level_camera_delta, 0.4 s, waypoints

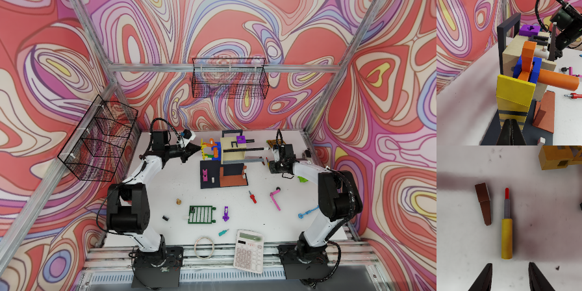R 317 839 543, -6 85 52, 99 0 12, 35. L -90 660 529, 87 30 39, 41 -1 -91, 0. Camera 890, 1 77 64, 100 -1 0

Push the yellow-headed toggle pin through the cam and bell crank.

R494537518498500501501 L500500500
